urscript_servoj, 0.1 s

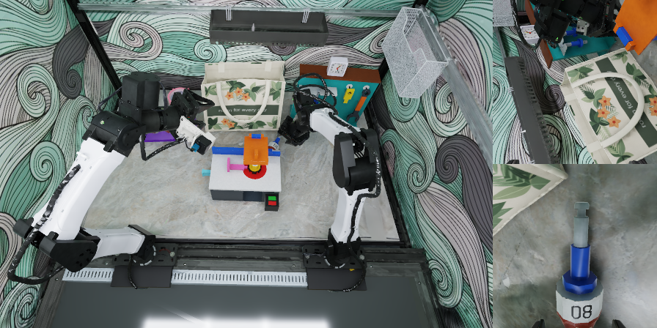R joints 14 114 84 -40 -16 45, 429 -157 87, 28 34 -90, -42 -80 -43, 42. L joints -27 69 86 -48 21 105, 274 97 392, 55 -69 -48, -25 41 -88, 68. Camera -194 -12 931, 51 0 -86, 1 -100 1
servoj([0.2401, 1.9968, 1.4740, -0.6933, -0.2706, 0.7883]) # right
rq_move(142) # right
servoj([-0.4766, 1.2029, 1.5061, -0.8365, 0.3703, 1.8400]) # left
rq_move(73) # left

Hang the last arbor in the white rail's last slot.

servoj([0.2534, 2.1123, 1.4889, -0.5503, -0.2543, 0.8261]) # right
rq_move(144) # right
servoj([-0.4757, 1.2030, 1.5062, -0.8392, 0.3738, 1.8355]) # left
